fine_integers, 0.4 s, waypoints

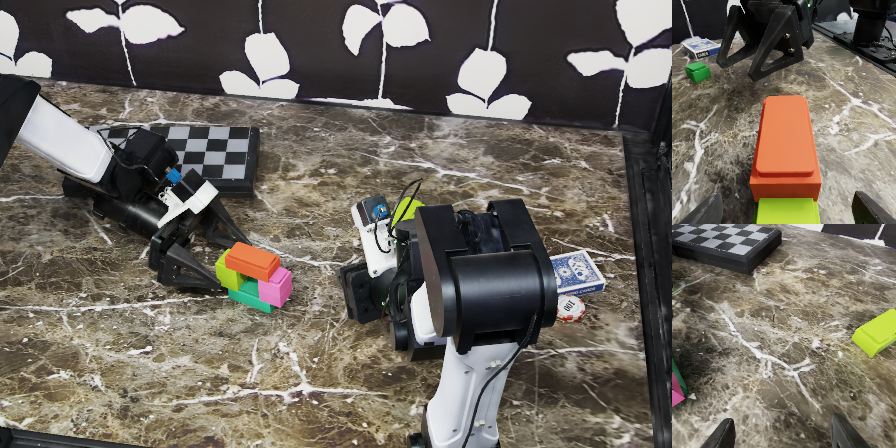R 309 -163 62, 74 52 -44, 57 -82 -1, 56. L 306 16 51, -28 -93 -26, -96 29 -1, 75. Camera -565 -276 937, 73 12 -67, 16 -99 0
30894,-16265,6164,-23102,-7117,-14428,5629,30594,1640,5053,11489,-15545,8895,7516

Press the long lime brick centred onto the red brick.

35859,-17923,5949,-26702,-2350,-14640,5568,30417,1858,4415,11618,-15407,8706,7553
